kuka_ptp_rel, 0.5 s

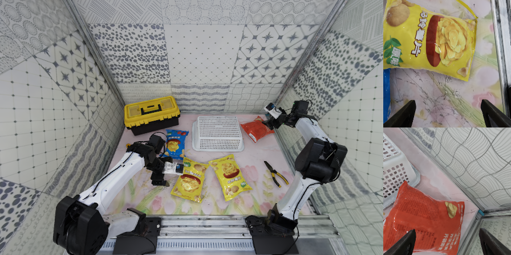R joints -23 119 102 -31 -32 -61, 546 -424 169, 72 28 -64, 61 -69 38, 81. L joints -20 75 57 -67 22 78, 196 169 131, -6 -39 -92, -99 15 1, 86. Camera -41 61 799, 63 0 -78, 0 -100 0

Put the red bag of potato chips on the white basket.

R: PTP_REL {A1 5.62, A2 15.99, A3 26.35, A4 -14.77, A5 4.25, A6 17.64}
R: GRIP(73.4)
L: GRIP(85.9)
